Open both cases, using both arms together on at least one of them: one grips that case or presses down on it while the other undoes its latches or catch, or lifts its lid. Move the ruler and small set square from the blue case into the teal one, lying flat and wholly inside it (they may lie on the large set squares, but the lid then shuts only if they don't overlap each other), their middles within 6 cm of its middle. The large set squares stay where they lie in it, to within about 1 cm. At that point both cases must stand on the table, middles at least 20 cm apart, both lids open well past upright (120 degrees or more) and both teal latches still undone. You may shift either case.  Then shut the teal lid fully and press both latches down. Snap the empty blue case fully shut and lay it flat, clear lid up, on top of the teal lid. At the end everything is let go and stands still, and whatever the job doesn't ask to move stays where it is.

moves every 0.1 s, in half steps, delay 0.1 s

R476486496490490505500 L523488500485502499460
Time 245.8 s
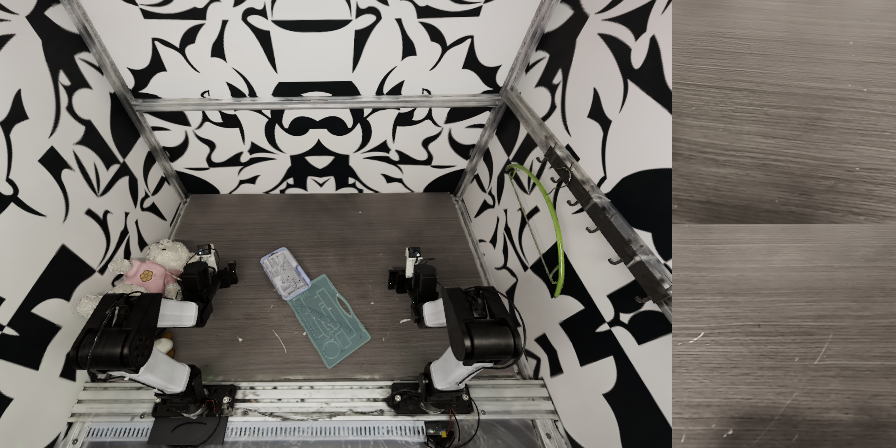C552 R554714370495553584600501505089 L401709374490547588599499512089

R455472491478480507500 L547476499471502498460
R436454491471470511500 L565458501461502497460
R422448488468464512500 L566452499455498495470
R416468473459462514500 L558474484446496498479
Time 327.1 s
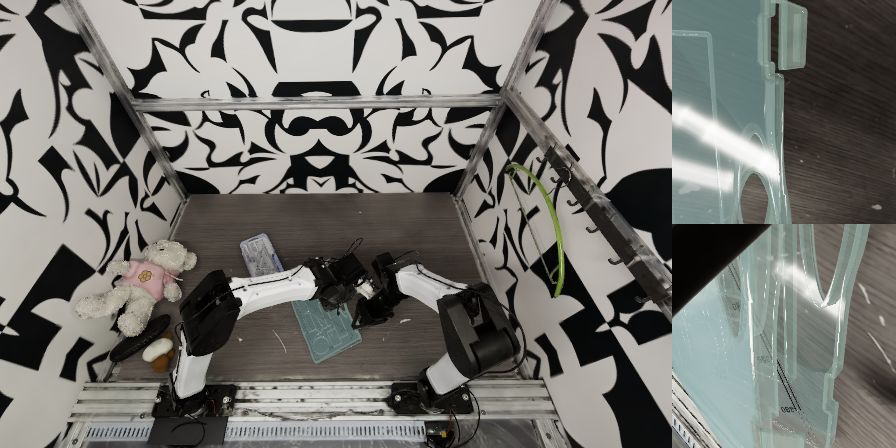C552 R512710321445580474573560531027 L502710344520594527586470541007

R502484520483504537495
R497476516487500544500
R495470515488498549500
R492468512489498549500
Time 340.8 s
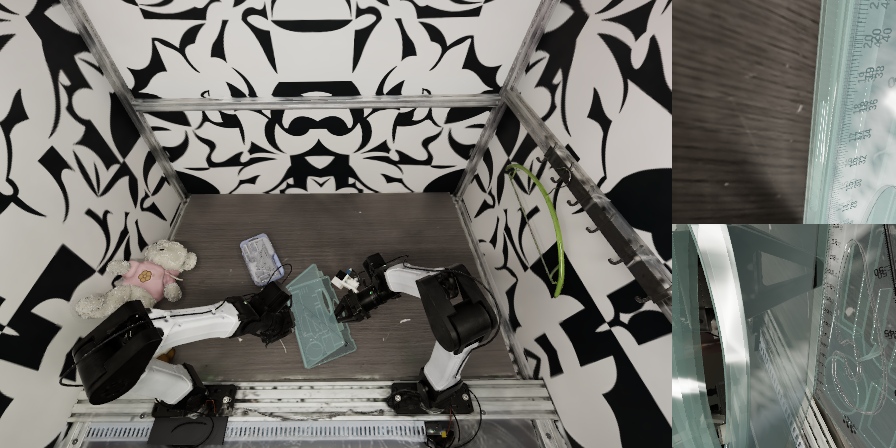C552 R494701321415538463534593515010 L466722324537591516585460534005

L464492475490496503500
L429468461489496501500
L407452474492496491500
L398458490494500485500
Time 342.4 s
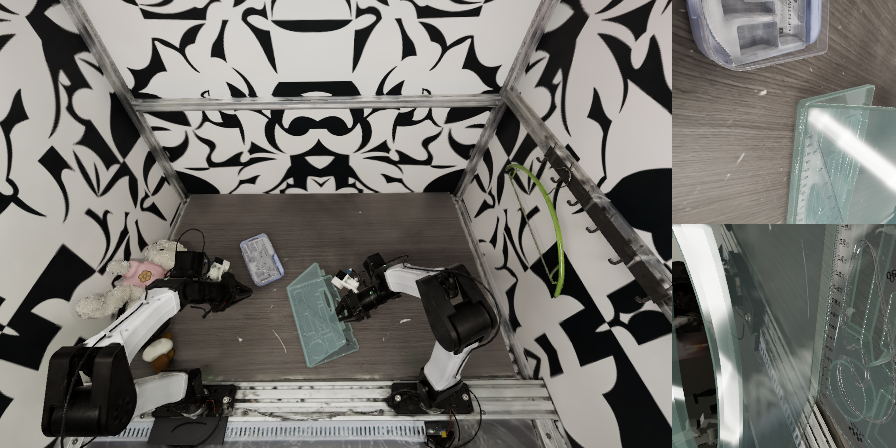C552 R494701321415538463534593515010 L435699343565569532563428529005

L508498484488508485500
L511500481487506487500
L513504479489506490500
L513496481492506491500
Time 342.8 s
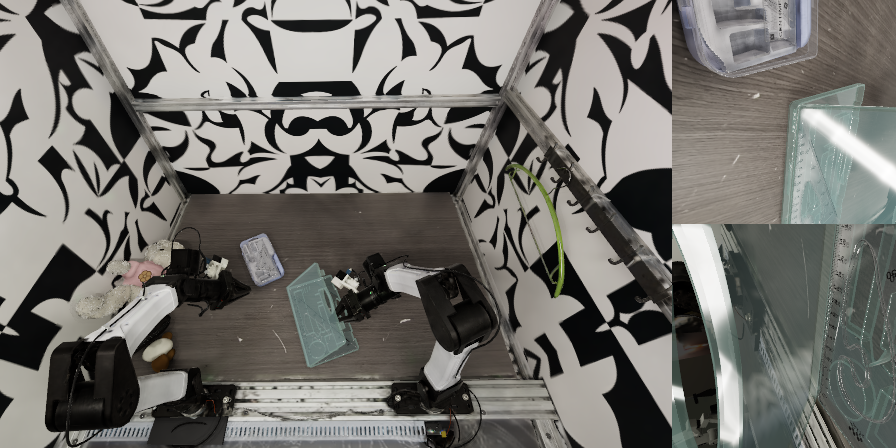C552 R494701321415538463534593515010 L434698344567567531561426528005

L512488483496504492500
L512488483496504492500
L512490483494504492500
L512496483492504491500
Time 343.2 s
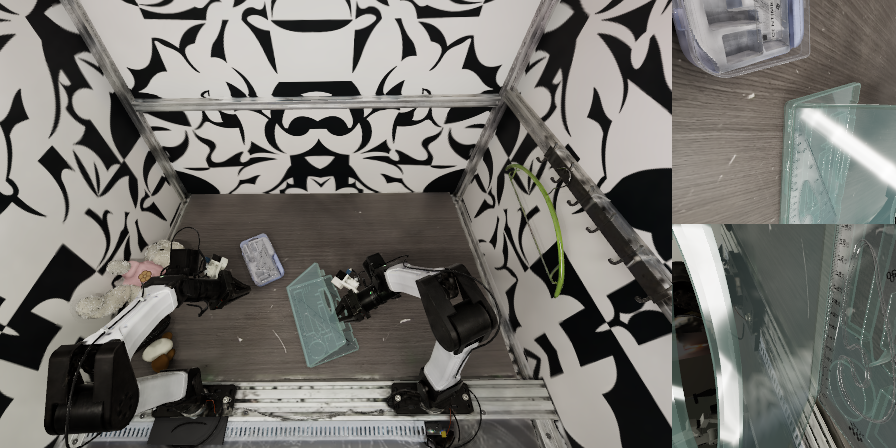C552 R494701321415538463534593515010 L434697344567567532562425526005

L512500483490504492500
L512500483490504492500
L512500483490504492500
L512500483490504492500
L512500483490504492500
L510500484492504493500
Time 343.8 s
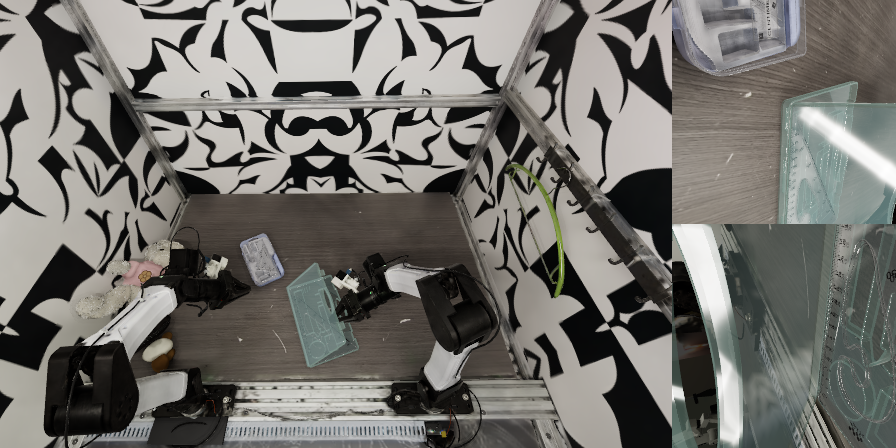C552 R494701321415538463534593515010 L434697343568566532561425526005

L508502488493502496500
L505502491495502496500
L504502495
L502502494
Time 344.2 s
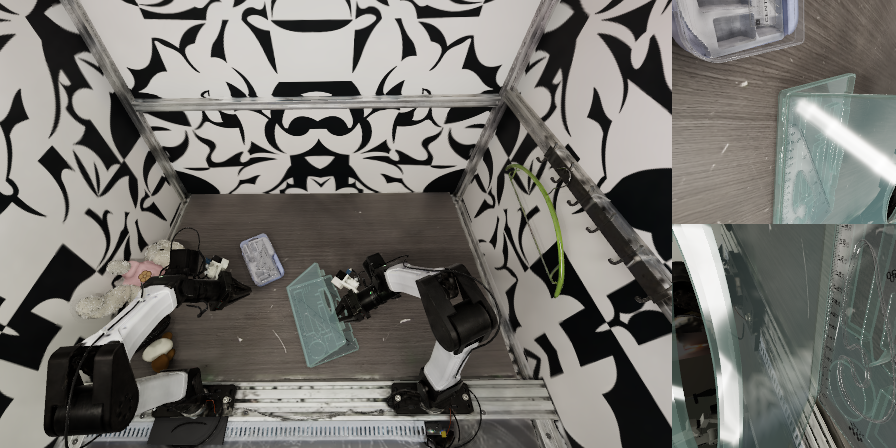C552 R494701321415538463534593515010 L435696342570565530560424527005

L503504497
L503504497
L501504496
L501504496
L501504496
L501504496
L501504496
L501504498
L501504498
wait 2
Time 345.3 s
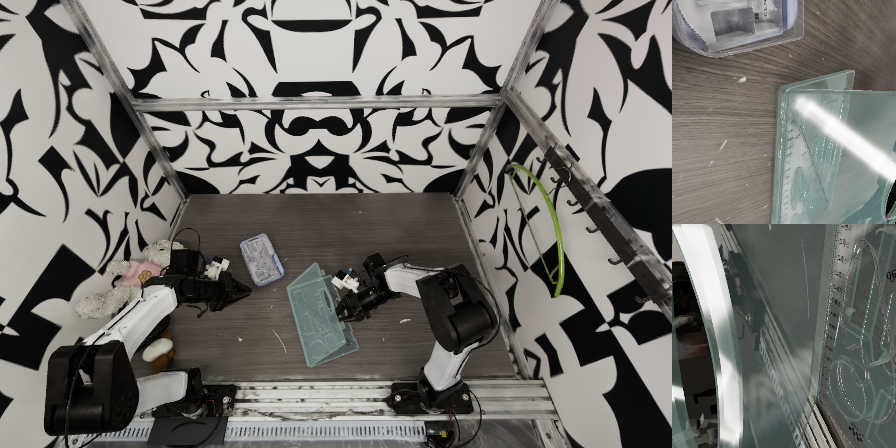C552 R494701321415538463534593515010 L435696342570565529559424527005

hold
R496496482499508497500 L503508503494508500500
R492492463497516497500 L504514508487516500500
R481480462497514497500 L504512508489514501500
R465468478501510498500 L504506501496510501500
R450462498503508499500 L503500492
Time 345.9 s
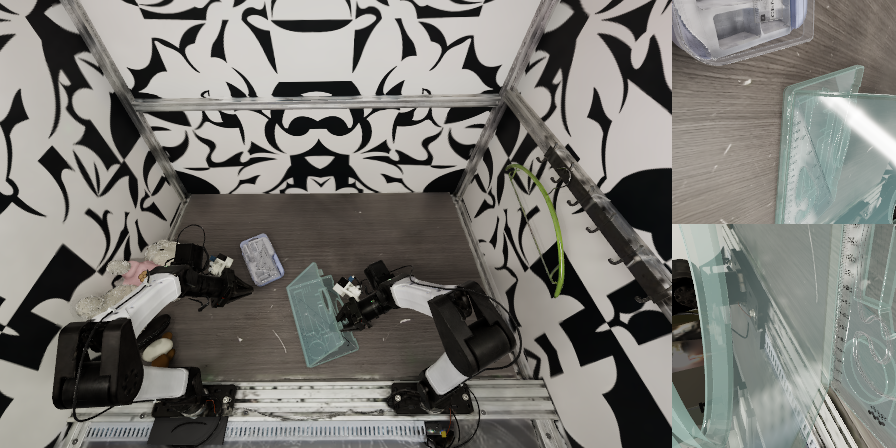C552 R492697315413537467535593512010 L436699344572566521561426528005

R446462496501508498500 L503498492
R439458494501506498500 L501498496
R431454497502508501500 L501498496
R439460504504508501500 L501498496
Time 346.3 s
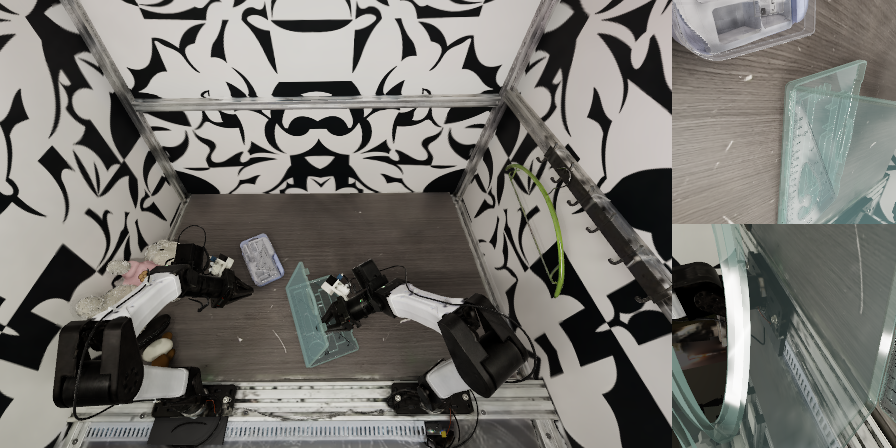C552 R485692313414538466536593512010 L436699343572567521561426527005

R430472506503510499500 L501498496
R421484502501510496500
R435492503503508499500
R433500504503510499500
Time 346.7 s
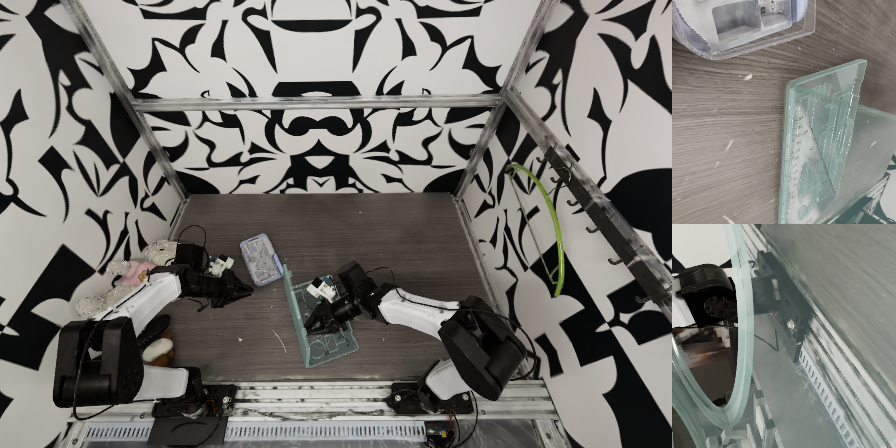C552 R474689308415539464537592511010 L436699343572567520561426527005

R428502505504512501500
R420506498506510502500
R421508496507508504500
R438504508509510505500
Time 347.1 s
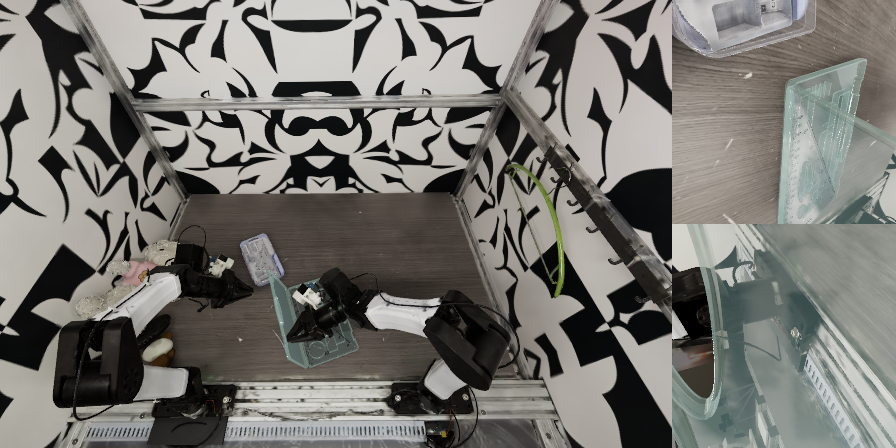C552 R466692306416540464540591509010 L436699343572566520561426527005

R451500515508512507500
R466492518508510507500 L492516491498500499500
R475490519508508507500 L487534483
R481490517507508504500 L476552477496498499500
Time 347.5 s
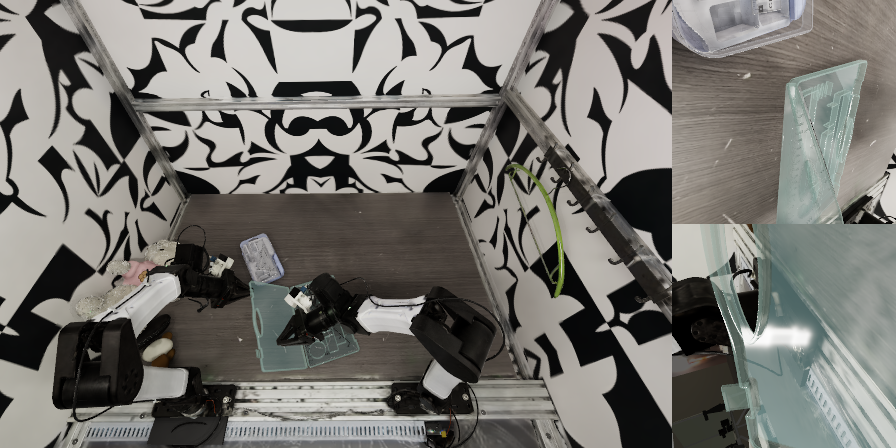C552 R461693305415540466540591509010 L435699342572566521561425526005

R482492515507506504500 L468564476
R495486540507514504500 L469560485
R507476566508520507500 L474556489501502498500
R518470589508528507500 L480550491
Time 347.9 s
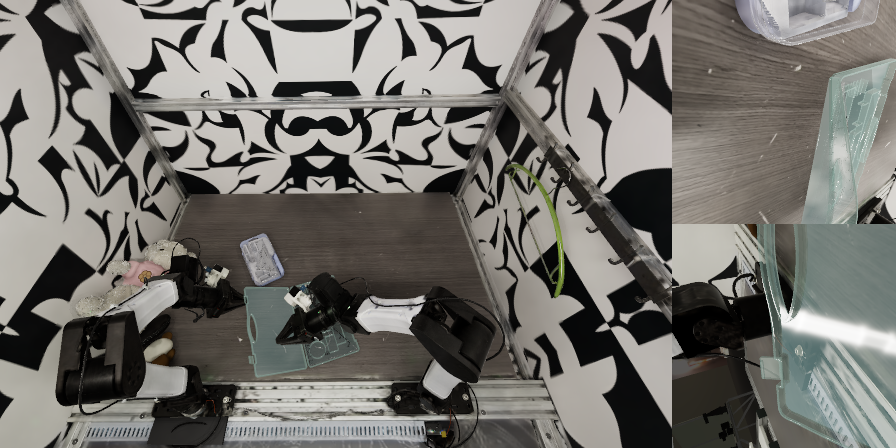C552 R461693306414540467540591508010 L431707339572567520560426530005

R515468579508524507500 L486538493
R507474577509520503531 L488540492
R502486581508518501531 L490544492
R502498594510520497517 L489552490
